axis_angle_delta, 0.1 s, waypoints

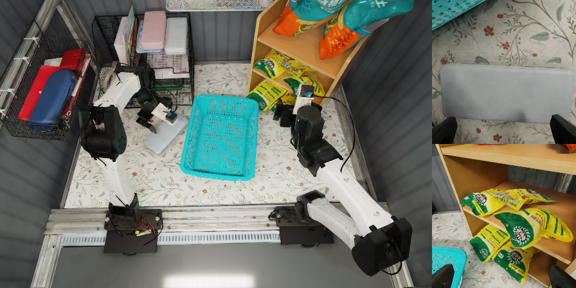R 318 -261 255, 96 -7 -27, -9 -100 -3, 90. L 357 213 98, -11 -26 -96, -82 56 -5, 90. Camera -186 -5 936, 46 1 -89, -2 -100 -2

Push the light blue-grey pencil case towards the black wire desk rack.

left position: -1.5 0.7 0.1; rotation: 0.10 0.85 -0.51 4.5
